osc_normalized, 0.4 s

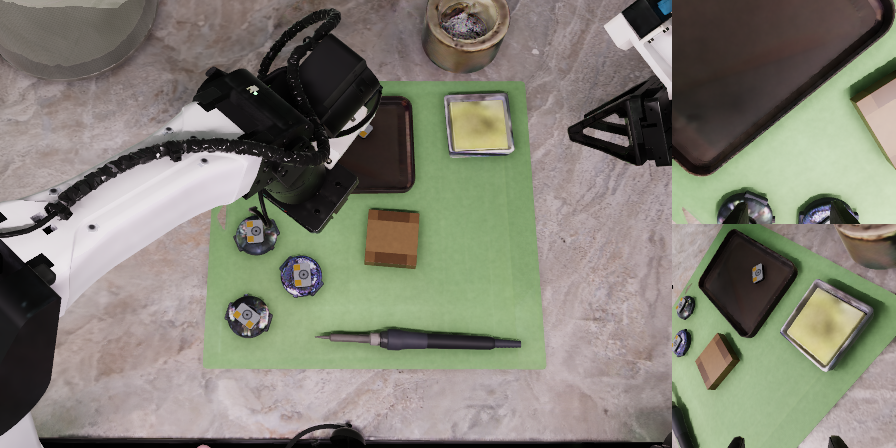R 350 -239 124, 17 76 -62, 60 -58 -54, 39. L 296 38 78, 15 -13 -98, -62 -78 1, 42. Camera 0 5 859, 32 1 -95, 0 -100 -1

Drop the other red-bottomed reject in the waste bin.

[0.000, 0.000, 0.000, 0.000, 0.000, 0.000, 0.14, 0.313, -0.167, -0.030, -0.016, -0.041, -0.018, 0.10]
